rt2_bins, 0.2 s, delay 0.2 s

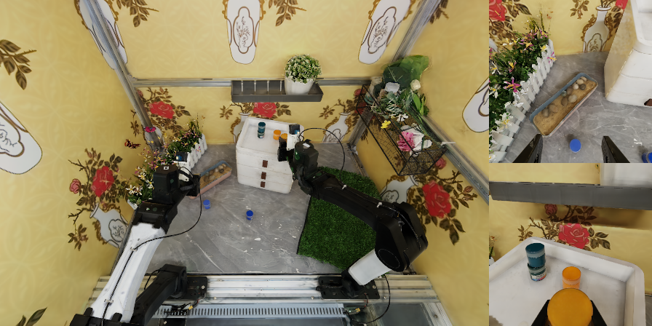R 463 -94 318, 98 18 -10, 18 -98 2, 32. L 315 259 280, 87 -13 -48, -14 -99 0, 51. Camera -129 59 875, 65 1 -76, 0 -100 -1

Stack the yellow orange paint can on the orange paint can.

0 128 128 128 128 128 128 255 128 128 128 128 128 128 113
